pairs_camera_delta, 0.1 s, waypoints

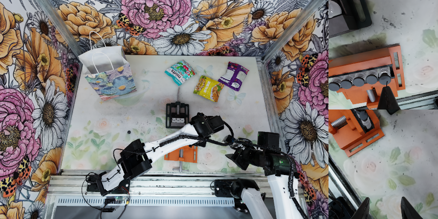R 295 189 764, -39 6 92, 60 -74 30, 42. L 136 146 820, 2 33 94, 96 27 -12, 0. Camera 912, 1 -35 -94

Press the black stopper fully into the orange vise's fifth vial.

R: position x=+0 y=-1 z=+0 rotation rx=+0.1 ry=+0.8 rz=+0.3 grip=+1 | L: position x=+0 y=+4 z=+8 rotation rx=-0.4 ry=-1.6 rz=+0.2
